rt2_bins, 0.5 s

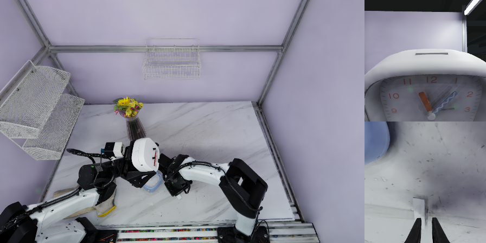R 185 -45 30, 2 3 -100, 55 -83 -1, 12. L 156 26 375, -1 -89 45, -100 1 0, 90. Camera -119 -52 889, 63 -2 -78, -2 -100 1

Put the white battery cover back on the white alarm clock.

0 128 128 128 128 127 127 224 128 128 128 128 128 128 124
